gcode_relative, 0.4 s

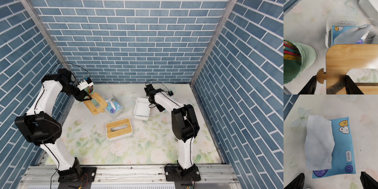R 443 -233 101, 40 -51 -76, -89 -40 -20, 90. L 422 302 205, 30 -38 -88, -72 -69 6, 49. Camera -56 -59 797, 64 -1 -77, -1 -100 1

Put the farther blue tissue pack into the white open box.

T1 G91 G1 X-0.8 Y-1.5 Z0.4 A0.0 B0.2 C-0.3 S91.7
T2 G91 G1 X0.0 Y0.0 Z0.0 A0.0 B0.0 C0.0 S5.7
